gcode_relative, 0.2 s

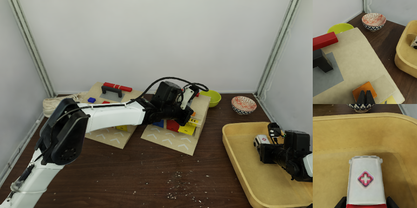R 329 -426 31, 80 -4 -60, -4 -100 2, 44. L 421 -128 146, 52 -71 -48, -81 -58 -1, 0. Camera -177 16 669, 78 -1 -63, -1 -100 0

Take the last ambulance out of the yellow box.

T1 G91 G1 X0.0 Y0.0 Z0.0 A0.0 B0.0 C0.0 S0.0
T2 G91 G1 X0.1 Y-0.4 Z2.1
